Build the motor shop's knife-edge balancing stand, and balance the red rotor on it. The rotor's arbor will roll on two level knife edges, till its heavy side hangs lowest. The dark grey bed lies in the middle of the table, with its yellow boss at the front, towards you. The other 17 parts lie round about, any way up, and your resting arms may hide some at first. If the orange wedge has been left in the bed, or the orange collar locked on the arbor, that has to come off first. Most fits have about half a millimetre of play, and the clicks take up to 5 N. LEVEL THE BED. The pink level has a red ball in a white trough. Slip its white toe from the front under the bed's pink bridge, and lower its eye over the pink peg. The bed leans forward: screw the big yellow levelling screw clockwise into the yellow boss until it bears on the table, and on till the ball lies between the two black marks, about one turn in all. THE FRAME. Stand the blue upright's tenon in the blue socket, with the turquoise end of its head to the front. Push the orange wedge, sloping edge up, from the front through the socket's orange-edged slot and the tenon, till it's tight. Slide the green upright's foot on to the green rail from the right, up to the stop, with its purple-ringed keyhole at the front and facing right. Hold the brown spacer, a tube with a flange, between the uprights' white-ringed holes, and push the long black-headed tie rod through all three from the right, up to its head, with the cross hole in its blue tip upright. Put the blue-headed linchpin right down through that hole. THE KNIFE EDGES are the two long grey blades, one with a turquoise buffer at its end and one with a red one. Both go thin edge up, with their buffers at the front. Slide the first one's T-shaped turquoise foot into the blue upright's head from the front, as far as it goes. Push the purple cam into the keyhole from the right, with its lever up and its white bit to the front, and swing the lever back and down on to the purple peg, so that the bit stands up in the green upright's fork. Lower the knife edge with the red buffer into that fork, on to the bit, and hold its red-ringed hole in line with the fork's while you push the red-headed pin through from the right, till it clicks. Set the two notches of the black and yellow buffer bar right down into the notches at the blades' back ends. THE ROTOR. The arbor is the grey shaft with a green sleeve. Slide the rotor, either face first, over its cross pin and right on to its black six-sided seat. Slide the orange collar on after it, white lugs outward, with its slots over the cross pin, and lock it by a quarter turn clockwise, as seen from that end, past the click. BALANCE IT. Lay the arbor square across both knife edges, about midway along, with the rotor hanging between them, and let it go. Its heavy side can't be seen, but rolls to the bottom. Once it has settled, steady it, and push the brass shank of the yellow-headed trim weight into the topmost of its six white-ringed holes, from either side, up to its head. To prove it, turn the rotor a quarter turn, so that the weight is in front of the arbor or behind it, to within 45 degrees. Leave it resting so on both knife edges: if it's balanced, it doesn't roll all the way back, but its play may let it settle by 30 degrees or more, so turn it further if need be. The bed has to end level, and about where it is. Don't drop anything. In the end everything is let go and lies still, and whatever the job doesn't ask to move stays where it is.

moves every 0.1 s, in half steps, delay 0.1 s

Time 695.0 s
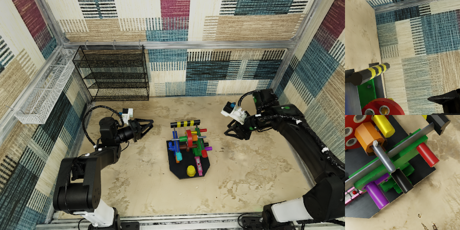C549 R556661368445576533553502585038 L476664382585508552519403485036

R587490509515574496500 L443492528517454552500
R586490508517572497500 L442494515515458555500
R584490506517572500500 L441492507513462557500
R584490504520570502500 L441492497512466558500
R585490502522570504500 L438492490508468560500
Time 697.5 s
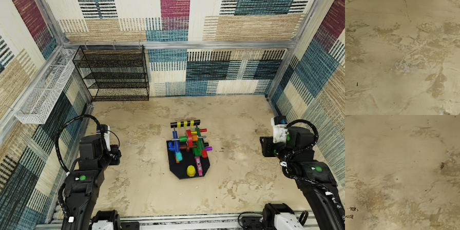C549 R592660357499557582600501501038 L438663352499560580600499502036

L497474510506498502500
L497476510507498500500
L498486506
L499494504
L501494506
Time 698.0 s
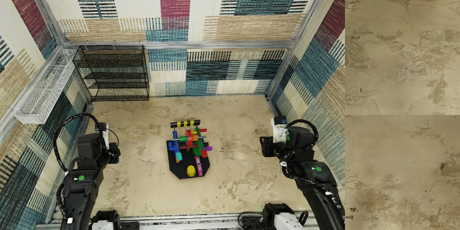C549 R592660358499557582600501501038 L438659352498558581600499503036

L501494506
L501494506
L501496506
L500496503
hold
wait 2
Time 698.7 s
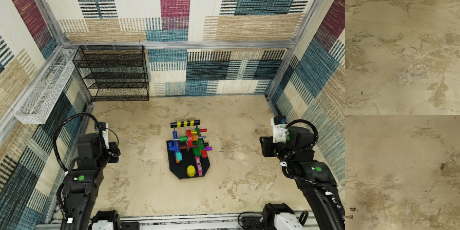C549 R592660358498557582600501502038 L438659353497557582600499504036

hold
hold
hold
hold
hold
